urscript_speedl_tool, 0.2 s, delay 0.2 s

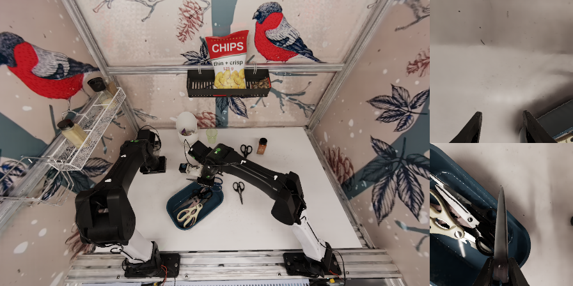R -59 677 347, -28 95 10, 16 -6 99, 14. L -266 673 400, 0 98 22, 100 -2 8, 43. Camera 796, -1 77 64, 100 1 0

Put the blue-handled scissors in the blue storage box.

speedl(in_tool([-0.014, -0.055, 0.189, 0.22, -0.12, -0.29]), a=5) # right
rq_move(255) # right
speedl(in_tool([0.000, 0.000, 0.000, 0.00, 0.00, 0.00]), a=5) # left
rq_move(125) # left
